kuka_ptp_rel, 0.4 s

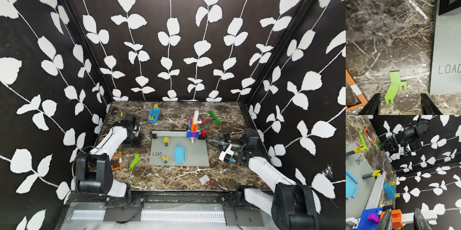R joints 0 65 25 19 -79 -91, 239 -141 227, 20 98 -6, 32 -1 95, 25. L joints -4 84 59 -58 3 -2, 266 275 105, 12 -8 -99, -3 -100 7, 49. Camera -124 59 883, 63 0 -77, 1 -100 1

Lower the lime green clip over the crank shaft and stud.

R: GRIP(24.7)
L: PTP_REL {A1 -0.06, A2 1.79, A3 -2.29, A4 0.48, A5 -0.61, A6 -0.17}
L: GRIP(50.5)
